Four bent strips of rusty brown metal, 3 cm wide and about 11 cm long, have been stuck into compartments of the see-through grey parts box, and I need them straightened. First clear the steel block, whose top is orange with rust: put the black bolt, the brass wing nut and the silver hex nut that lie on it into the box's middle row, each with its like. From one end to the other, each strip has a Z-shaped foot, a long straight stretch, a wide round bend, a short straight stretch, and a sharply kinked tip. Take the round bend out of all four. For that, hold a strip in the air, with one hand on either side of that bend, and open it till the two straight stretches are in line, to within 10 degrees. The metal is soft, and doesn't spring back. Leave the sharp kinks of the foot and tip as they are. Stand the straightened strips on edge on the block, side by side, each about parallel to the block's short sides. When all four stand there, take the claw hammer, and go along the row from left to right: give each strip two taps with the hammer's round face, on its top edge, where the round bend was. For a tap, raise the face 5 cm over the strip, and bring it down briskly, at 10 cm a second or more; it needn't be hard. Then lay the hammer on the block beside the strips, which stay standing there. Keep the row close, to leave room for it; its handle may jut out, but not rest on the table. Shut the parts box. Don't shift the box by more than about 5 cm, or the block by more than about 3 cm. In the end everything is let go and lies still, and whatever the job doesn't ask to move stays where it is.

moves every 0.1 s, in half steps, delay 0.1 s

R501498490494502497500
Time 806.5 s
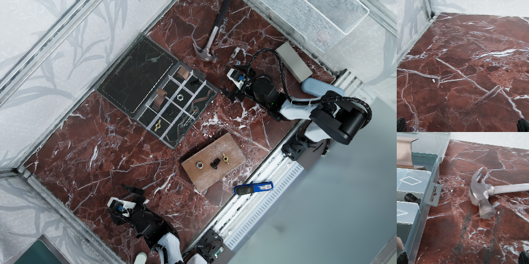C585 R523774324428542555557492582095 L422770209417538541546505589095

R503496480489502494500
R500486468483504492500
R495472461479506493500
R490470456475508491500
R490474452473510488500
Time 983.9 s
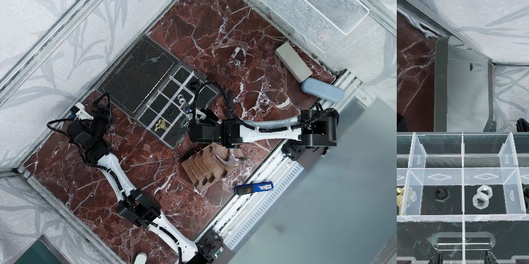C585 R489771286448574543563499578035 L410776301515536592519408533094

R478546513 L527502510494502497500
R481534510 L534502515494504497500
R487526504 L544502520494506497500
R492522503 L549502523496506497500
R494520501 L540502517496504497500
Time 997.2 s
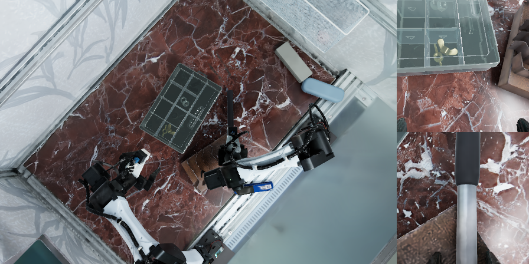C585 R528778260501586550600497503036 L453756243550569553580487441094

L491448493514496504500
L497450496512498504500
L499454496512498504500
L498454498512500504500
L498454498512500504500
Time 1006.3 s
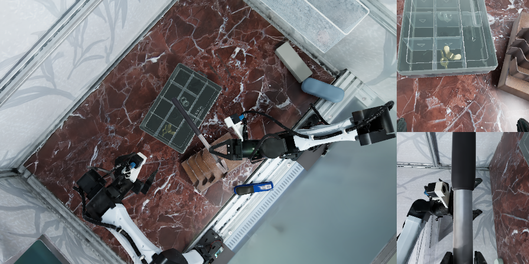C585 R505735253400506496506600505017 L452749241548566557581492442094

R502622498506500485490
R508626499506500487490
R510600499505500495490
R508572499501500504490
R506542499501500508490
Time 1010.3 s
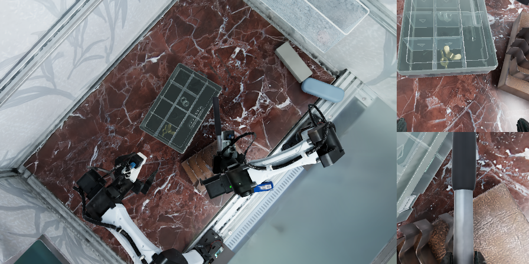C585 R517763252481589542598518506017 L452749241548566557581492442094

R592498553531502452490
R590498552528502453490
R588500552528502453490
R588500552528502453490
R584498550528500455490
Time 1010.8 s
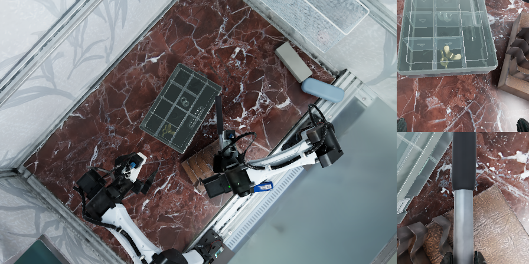C585 R518763253484589543599516505017 L452749241548566557581492442094

R579492545526500459490
R573488542525498465490
R566486537522498469490
R560488532518498470490
R555490528516498474490
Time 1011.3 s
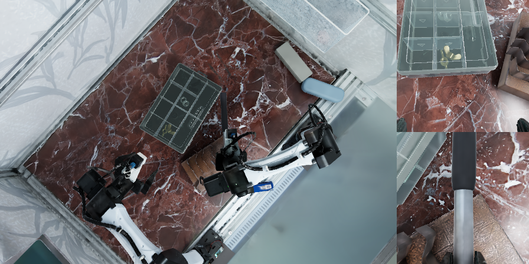C585 R522763256491587548600507505017 L452749241548566557581492442094

R547492522513500476490
R542494520511500479490
R534496517508500483490
R527498512506500487490
R519500507503500490490
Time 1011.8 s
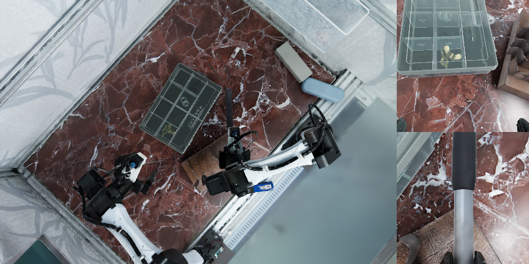C585 R527762259498585553600499505017 L452749241548566557581492442094

R514500504501500494490
R508500503
hold
hold
hold
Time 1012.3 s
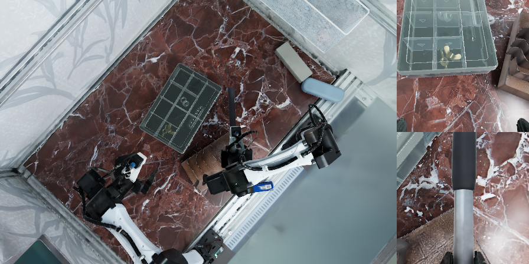C585 R529762260501584554600496505017 L452749241548566557581492442094

hold
R500514498
R500528498
R498542498
R491548495
R487546492497500506490
R485544492
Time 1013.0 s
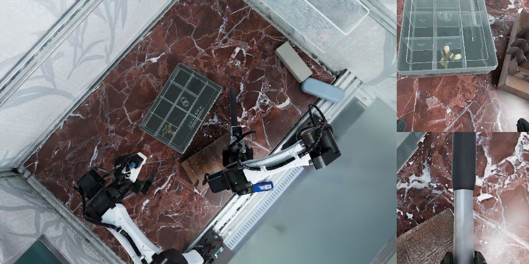C585 R531767260502584555600494505017 L452749241548566557581492442094

R485540492
R487528494
R487524494
R489524494
R490528497
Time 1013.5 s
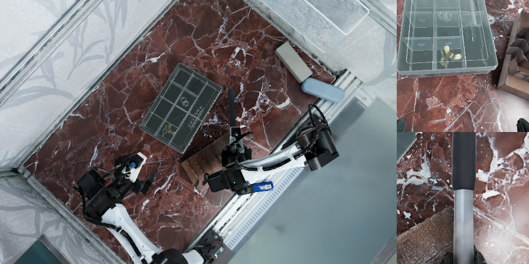C585 R530772260501584554600495505017 L452749241548566557581492442094

R492530497
R490526497
R491520495
R490516497
R492512497
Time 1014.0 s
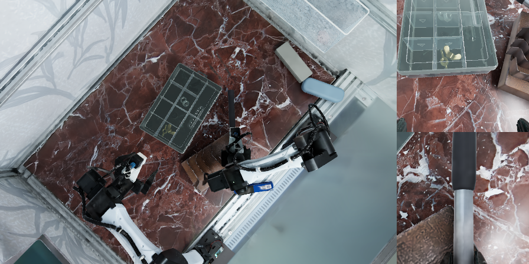C585 R530775260501584554600496505017 L452749241548566557581492442094

R494512497
R494510497
R494510497
R494508497
R496506497
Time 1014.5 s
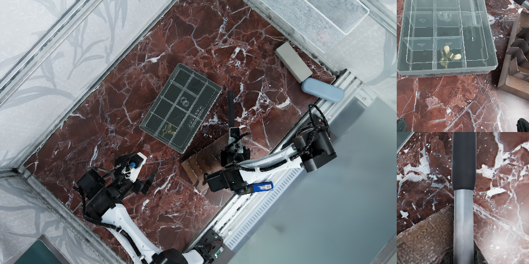C585 R530776260500584554600496505017 L452749241548566557581492442094

R498504500
R498504500
R498504500
R498504500
R498504500
R498504500
R498504500
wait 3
R498502500500500500519
R498502500500500500519
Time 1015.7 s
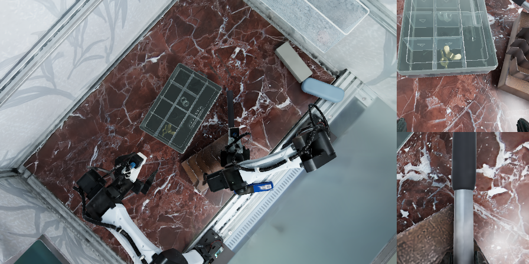C585 R529776260500584554600496506018 L452749241548566557581492442094

R498502500500500500516
hold
R506498499
R506498499
R507488493
R506478485
R506454473
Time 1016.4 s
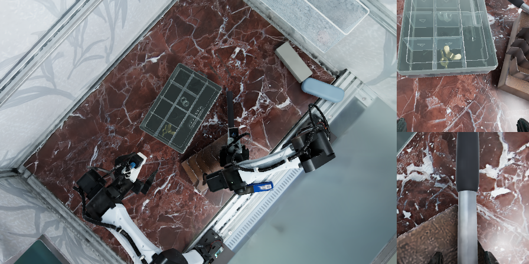C585 R529777260500584555600496506034 L452749241548566557581492442094

R501434460
R504434486488500498526
R511446522482500496526
R520460559479506493514
R520464575476508497500
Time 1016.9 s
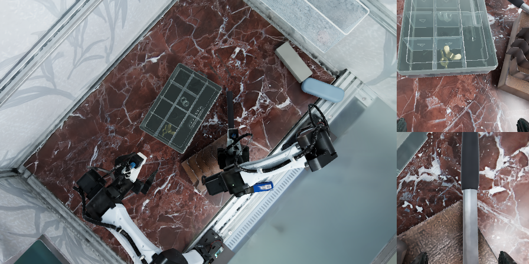C585 R527768260500585552600497505060 L452749241548566557581492442094

R520472575476506497500
R516482549480500497500
R508484543482504502500
R507484541485508506500
R505482541487512508500
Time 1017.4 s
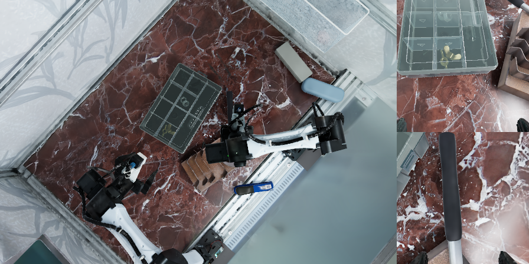C585 R531764275507589545600495496060 L452749241548566557581492442094

R505480537489514509500
R501482522489508509500
R498484514491508509500
R498482512492510511500
R497482510492510511500
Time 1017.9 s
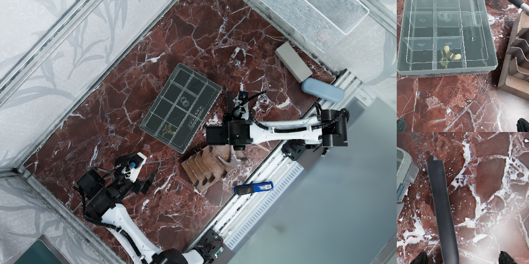C585 R533763284511590542599495486060 L452749241548566557581492442094

R495480509494510511500
R493480507494510511500
R493480507494512513500
R492478503494510513500
R490478501494508513500
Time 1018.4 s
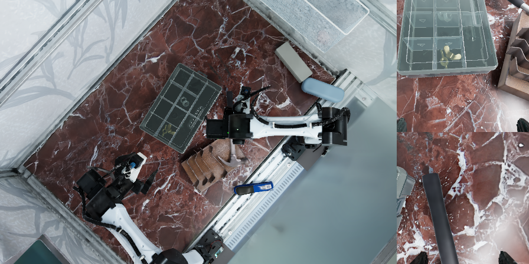C585 R534763288513590541598495480060 L452749241548566557581492442094

R488478496494506511500
R489478494494506511500
R489480492494504511500
R491482493494504511500
R491484493495502509500
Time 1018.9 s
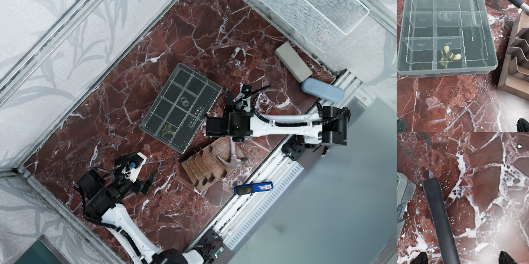C585 R534762289513590541597496477060 L452749241548566557581492442094

R491484493495502509500
R491484493497502510500
R495486493497502508500
R497492496
hold
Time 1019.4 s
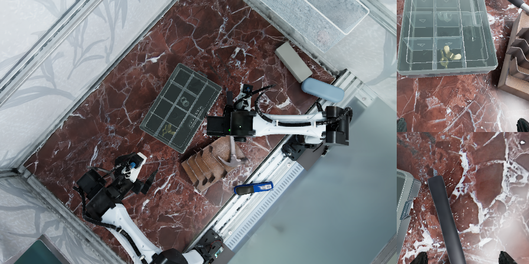C585 R533760289510591539597500476060 L452749241548566557581492442094

hold
hold
hold
hold
hold
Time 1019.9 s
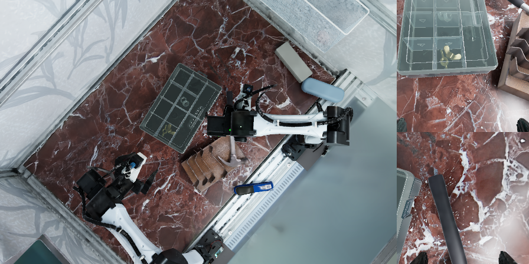C585 R533760288509592539597500476060 L452749241548566557581492442094

hold
hold
hold
hold
hold
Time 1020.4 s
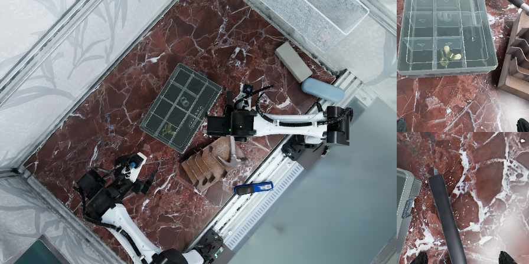C585 R533760288509592539597500476060 L452749241548566557581492442094

hold
hold
hold
hold
hold
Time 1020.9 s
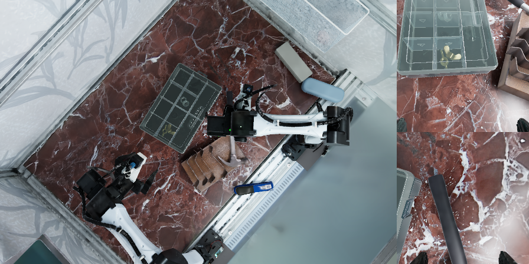C585 R533760288509592539597500476060 L452749241548566557581492442094

done
